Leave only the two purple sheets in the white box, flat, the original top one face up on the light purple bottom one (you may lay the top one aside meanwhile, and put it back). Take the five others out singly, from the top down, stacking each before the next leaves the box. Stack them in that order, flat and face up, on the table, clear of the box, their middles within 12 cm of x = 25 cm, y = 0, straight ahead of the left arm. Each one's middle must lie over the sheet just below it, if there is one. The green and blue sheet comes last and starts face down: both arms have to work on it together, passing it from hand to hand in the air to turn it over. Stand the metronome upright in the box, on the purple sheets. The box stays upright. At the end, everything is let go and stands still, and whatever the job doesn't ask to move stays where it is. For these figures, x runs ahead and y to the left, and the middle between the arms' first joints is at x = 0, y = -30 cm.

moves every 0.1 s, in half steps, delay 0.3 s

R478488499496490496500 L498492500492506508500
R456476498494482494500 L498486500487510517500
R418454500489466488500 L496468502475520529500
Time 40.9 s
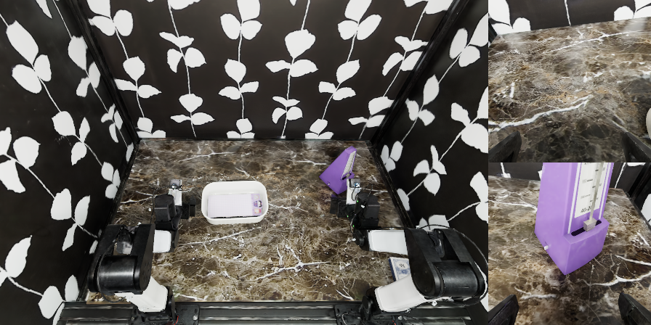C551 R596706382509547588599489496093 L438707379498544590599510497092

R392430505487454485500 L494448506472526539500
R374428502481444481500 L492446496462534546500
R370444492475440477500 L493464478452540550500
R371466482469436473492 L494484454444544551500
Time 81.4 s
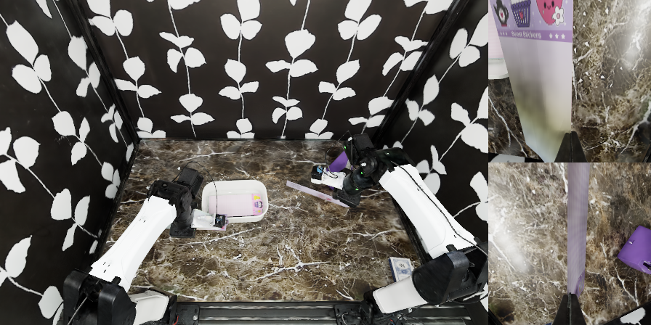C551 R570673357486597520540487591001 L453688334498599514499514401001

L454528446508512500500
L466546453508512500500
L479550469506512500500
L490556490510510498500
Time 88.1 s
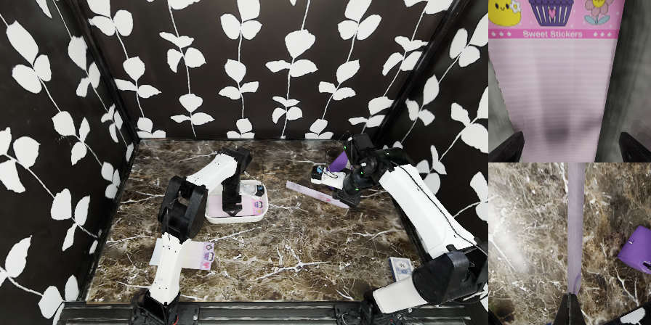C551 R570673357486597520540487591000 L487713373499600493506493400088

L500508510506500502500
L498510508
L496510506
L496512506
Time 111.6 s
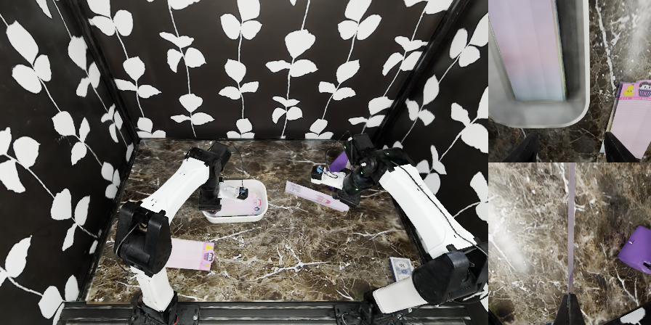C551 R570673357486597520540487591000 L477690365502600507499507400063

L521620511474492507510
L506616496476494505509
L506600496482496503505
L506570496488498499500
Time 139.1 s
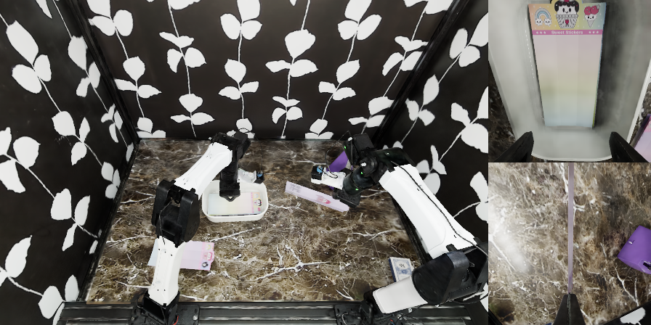C551 R570673357486597520540487591000 L486697377499600502504502400074

L506572496486500501500
L506562496488500501500
L506554496490500498500
L506550496490500498500
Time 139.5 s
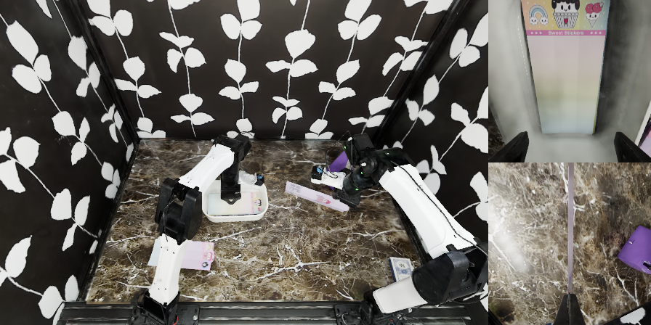C551 R570673357486597520540487591000 L486701377498600499505499400079

L506552494490500498500
L504554494490500498500
L504556494490500498500
L504550494490500498500
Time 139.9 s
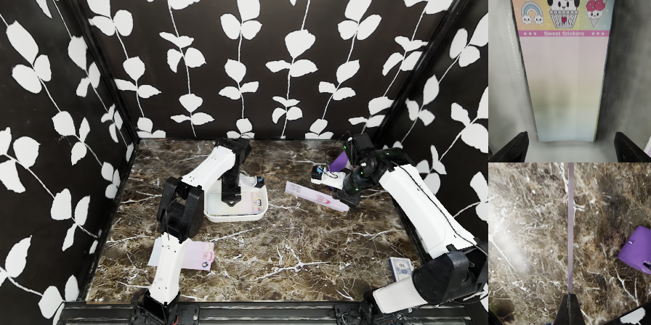C551 R570673357486597520540487591000 L487704377498600498505498400079

L504544494490500498500
L504538494492500498500
L502536492492500498500
L502536492492500498500
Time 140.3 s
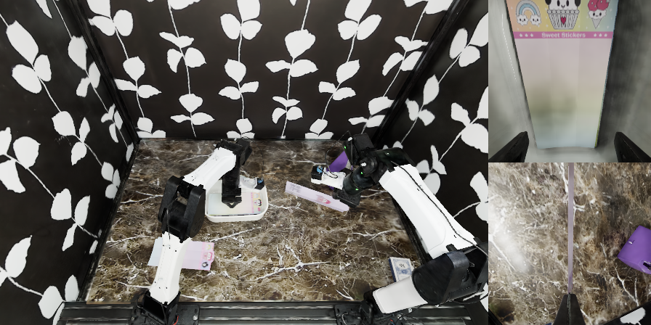C551 R570673357486597520540487591000 L487707377498600497505497400079

L502534492490500498500
L502528494492500500500
L502520498
L500508498
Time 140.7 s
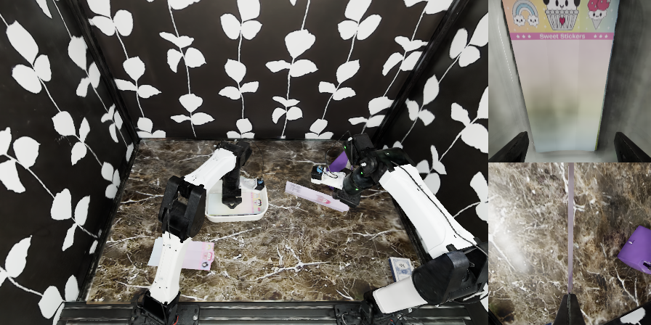C551 R570673357486597520540487591000 L487709376499600496505496400079

hold
hold
L500496500
L500494500
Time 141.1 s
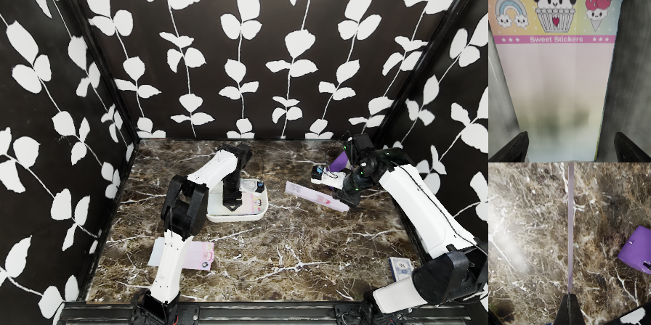C551 R570673357486597520540487591000 L487712376498600493505493400079

L500496500
L500496500
L498496500
L498496500
L500496500
L500496500
L500496500
L498496500
L500496500
L500496500
L500496500
L498496502
L498496500
L500500502502500500505
L500504502502502500505
L500516502
L498524502
L498524504
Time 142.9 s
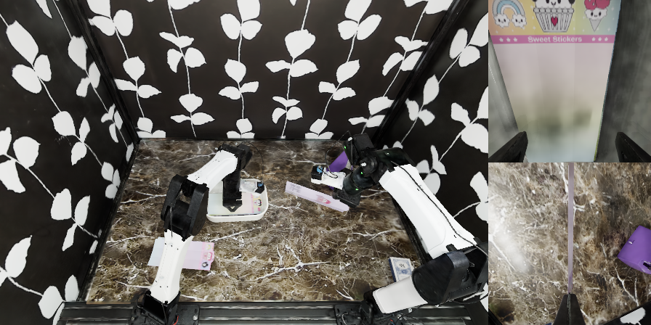C551 R570673357486597520540487591000 L487712376498600493505493400084

L500524506
L502522508
L502528506
L500522506
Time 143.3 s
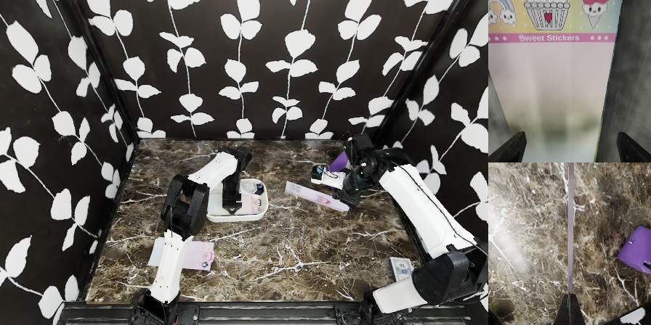C551 R570673357486597520540487591000 L487714375498600493505493400084

L500524506
L500528504
L500528502
L500524504
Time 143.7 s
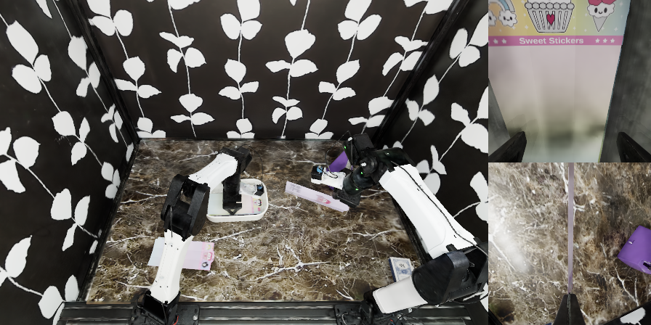C551 R570673357486597520540487591000 L487716376499600494505494400084

L500520504
L500518504
L500518502
L498518500
